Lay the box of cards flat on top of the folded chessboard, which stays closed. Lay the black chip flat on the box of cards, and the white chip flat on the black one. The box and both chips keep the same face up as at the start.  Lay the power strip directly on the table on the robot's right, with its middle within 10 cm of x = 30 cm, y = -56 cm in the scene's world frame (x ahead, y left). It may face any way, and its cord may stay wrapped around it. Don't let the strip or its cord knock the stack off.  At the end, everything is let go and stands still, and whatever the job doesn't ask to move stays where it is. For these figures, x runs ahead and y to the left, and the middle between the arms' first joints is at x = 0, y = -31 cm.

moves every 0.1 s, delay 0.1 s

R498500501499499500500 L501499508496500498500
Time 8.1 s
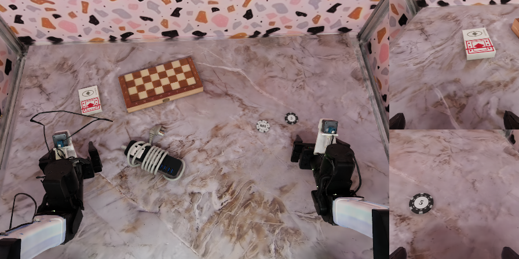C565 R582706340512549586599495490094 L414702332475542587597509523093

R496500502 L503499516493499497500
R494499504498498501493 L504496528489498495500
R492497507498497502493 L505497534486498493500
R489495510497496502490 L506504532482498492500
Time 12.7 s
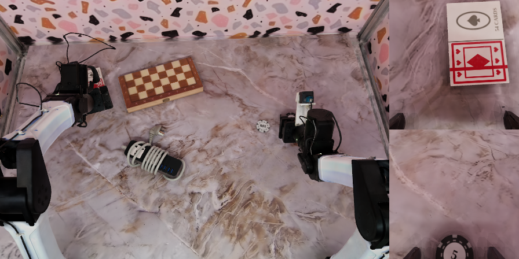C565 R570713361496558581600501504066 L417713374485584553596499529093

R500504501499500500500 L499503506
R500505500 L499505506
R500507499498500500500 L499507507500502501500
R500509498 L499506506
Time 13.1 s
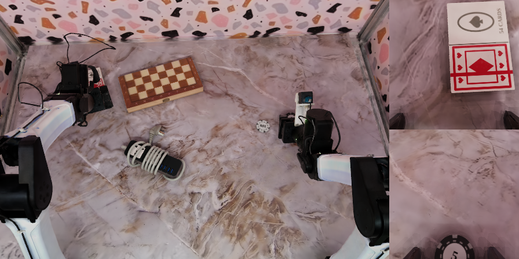C565 R570715361496559580600501504066 L416715375484584553596499529093

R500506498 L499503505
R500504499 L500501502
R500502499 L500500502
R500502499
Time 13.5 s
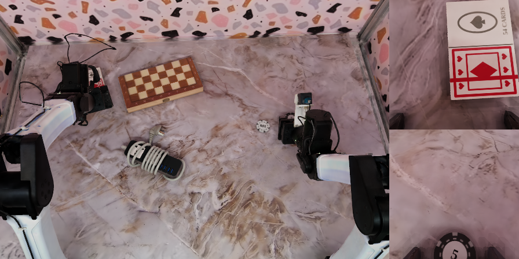C565 R570716360496560580600501504066 L416716376485584552596500529093

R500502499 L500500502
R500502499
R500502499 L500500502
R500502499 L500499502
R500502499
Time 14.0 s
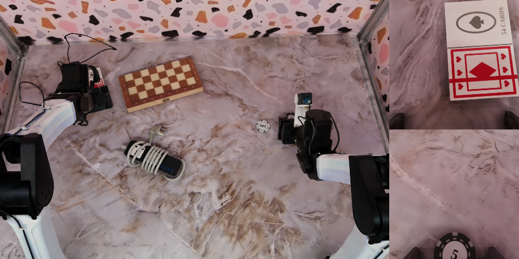C565 R570716360496560580600501504066 L416716376485584553596500528093

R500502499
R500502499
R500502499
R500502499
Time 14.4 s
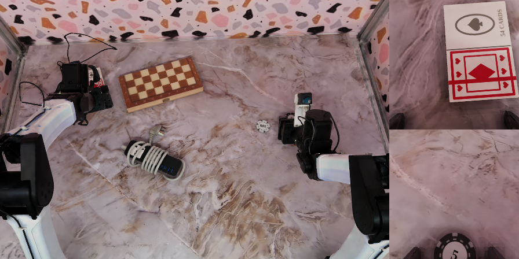C565 R570716361496560580600501504066 L416716377485583553596500527093

R500502499 L505494503501498500500
R500502499 L511487507503497500500
R500502498 L515481512504496499500
R500502498 L517479513504495500500
R500502498 L513484518502495500500
R500502498 L505491521500496501500
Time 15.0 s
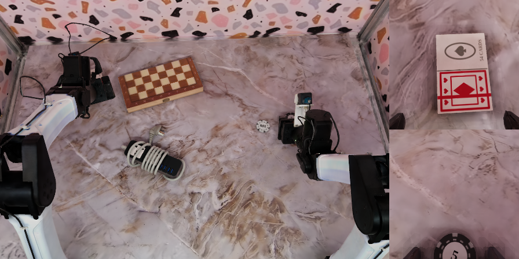C565 R570716361496560580600501504066 L419709382485580558596497529093

R500502498 L496499523497496501500
R500502498 L493504519496497501500
R500502498 L494506510495497501500
R500502499 L493513502494498501500
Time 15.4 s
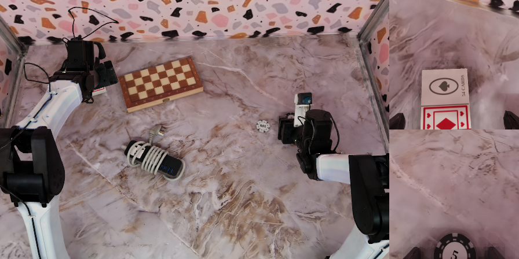C565 R570716361496560580600501504066 L420706393484578561595496530093

R500502499 L493517499493498501500
R500501499 L493519499493498501500
R500501499 L495517498494498501500
L496514495494499501500
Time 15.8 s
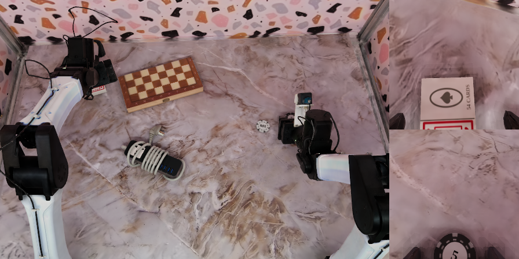C565 R570716361496560580600501504066 L418710395483580558595497531093

R500501499 L498511495495499501500
R500501499 L497510496496499501500
R500501499 L497511496496499501500
L497513495496499501500
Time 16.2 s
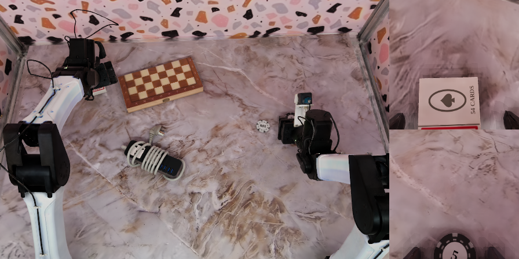C565 R570716361496560580600501504066 L418713395483581555595498532093

L497510495496499501500
L498507496497499501500
R500501499 L499504496497499501500
L499502496
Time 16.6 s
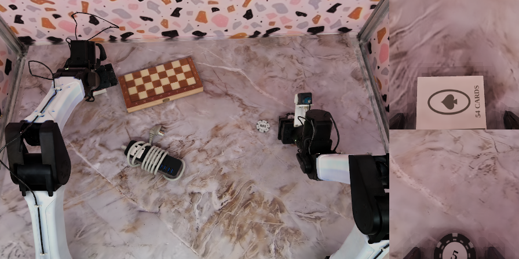C565 R570716361496560580600501504066 L417715395483582554595498532093

L499502496
R500501499 L498503495
L498503496
L499503497
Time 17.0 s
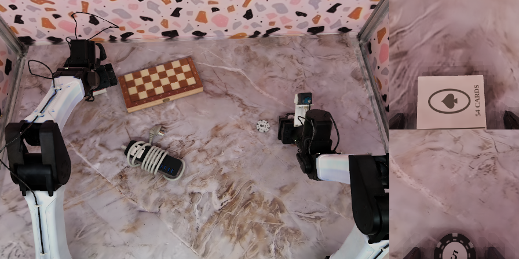C565 R570716361496560580600501504066 L417715394483583553595499532093

L499502498
hold
hold
hold
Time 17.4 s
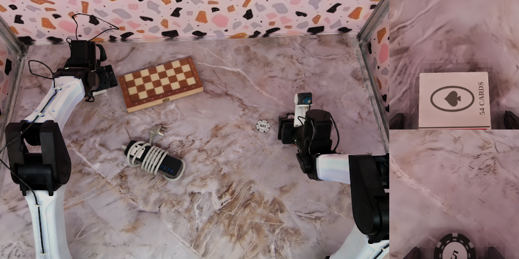C565 R570716361496560580600501504066 L417716394482584552595500532093

hold
hold
R500501499499500500460 L501499501501500500460
R500501499499500500460 L501499501501500500460
